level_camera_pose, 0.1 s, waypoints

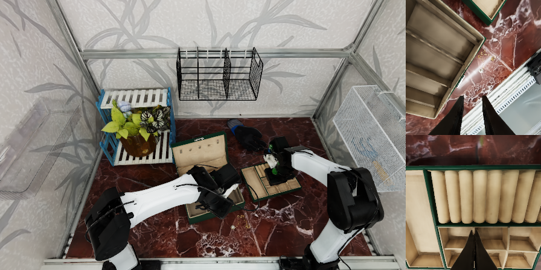R 296 844 450, -1 99 14, 97 -3 25, 2. L 62 765 294, 29 96 3, 75 -21 -63, 31. Camera 885, 0 77 64, 100 1 0
R574711363499599514597497525002 L515691323529596503575479437031

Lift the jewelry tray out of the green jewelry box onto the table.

R572715364496599515596499529000 L521694322522597506557492418037
